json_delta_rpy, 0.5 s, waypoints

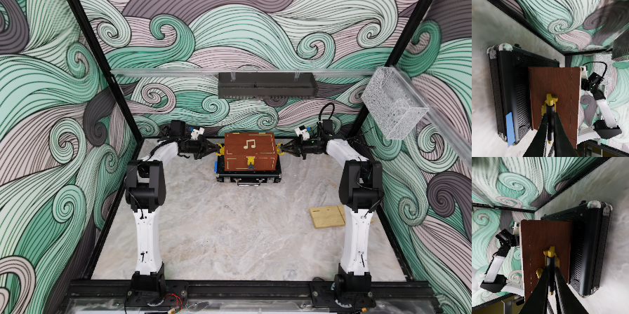R 539 -165 143, 30 86 -41, 2 -43 -90, 10. L 538 135 144, 29 -87 -41, -2 -43 90, 10. Camera -139 40 871, 65 1 -76, 0 -100 0

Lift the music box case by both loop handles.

{"right": {"position": {"x": -1.6, "y": -0.7, "z": -6.1}, "rotation": {"roll": -0.6, "pitch": 1.7, "yaw": -0.6}, "grip": 0.00}, "left": {"position": {"x": 1.5, "y": 1.7, "z": -4.3}, "rotation": {"roll": 0.5, "pitch": 1.1, "yaw": 1.1}, "grip": 0.00}}
